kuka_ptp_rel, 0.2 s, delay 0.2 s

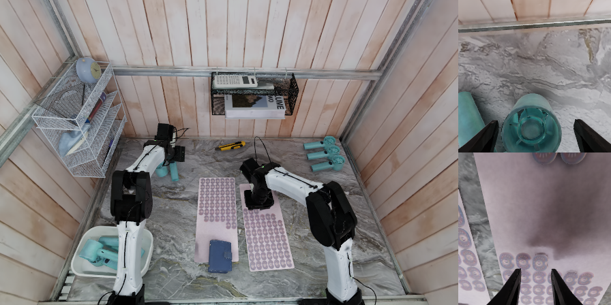R joints 32 122 91 -56 0 27, 349 -90 30, 2 2 -100, 7 -100 -2, 37. L joints -4 139 116 -32 -3 -1, 605 269 51, 56 1 -83, -4 -100 -4, 80. Camera -93 48 896, 64 -3 -76, -2 -100 3

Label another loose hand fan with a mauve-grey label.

R: PTP_REL {A1 0.00, A2 0.11, A3 -0.10, A4 0.09, A5 0.03, A6 -0.01}
R: GRIP(36.2)
L: PTP_REL {A1 -0.02, A2 0.22, A3 0.31, A4 -0.08, A5 -0.02, A6 -0.06}
